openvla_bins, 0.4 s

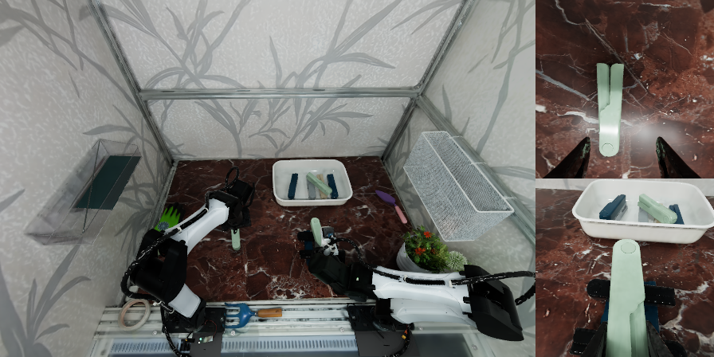R 189 235 802, -10 -33 94, 99 -11 7, 29. L -117 175 876, -1 41 91, 98 -19 10, 59. Camera 882, -1 -64 -77

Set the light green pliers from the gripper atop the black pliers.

138 136 137 126 131 133 70 124 136 137 131 128 133 161
